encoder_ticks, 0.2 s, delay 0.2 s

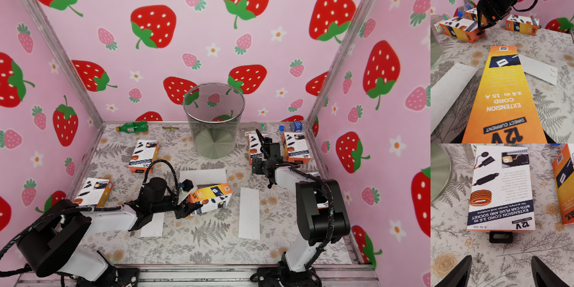R joints 6 99 54 -6 6 6, 427 -275 75, 64 -3 -77, -4 -100 0, 71. L joints -38 87 28 30 29 12, 247 11 103, 30 -85 -43, -93 -36 6, 49. Camera -116 -57 885, 63 0 -77, -1 -100 0
2112,3169,2659,1984,2112,2117,71,1619,3042,2366,2386,2381,2186,49

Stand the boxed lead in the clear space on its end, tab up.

2112,3169,2659,1984,2112,2117,72,1576,2946,2588,1823,2260,2246,37
